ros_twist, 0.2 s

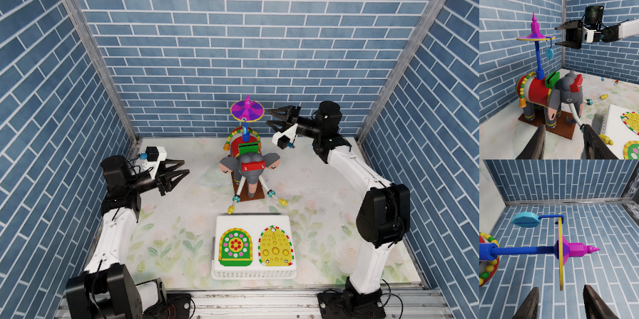R 501 -55 360, 41 91 0, 1 0 100, 43. L 327 227 302, 49 -87 -6, -87 -49 0, 39. Camera -123 63 882, 64 -2 -77, -1 -100 1

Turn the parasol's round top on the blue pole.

right_twist: {linear: {x: 0.013, y: 0.021, z: -0.001}, angular: {x: 0.00, y: 0.00, z: 0.00}}
right_gripper: {position: 0.044}
left_twist: {linear: {x: -0.002, y: -0.001, z: -0.003}, angular: {x: 0.00, y: 0.02, z: -0.02}}
left_gripper: {position: 0.039}
